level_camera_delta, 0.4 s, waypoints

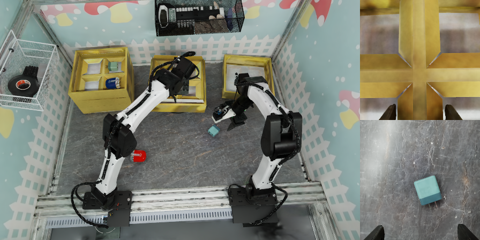R 201 870 434, -37 91 -17, -42 0 91, 69. L -16 788 567, 1 83 55, 100 1 -4, 45. Camera 979, 0 89 45, 100 0 0

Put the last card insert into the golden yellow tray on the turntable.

R484532512500491499501 L500516501499499500498
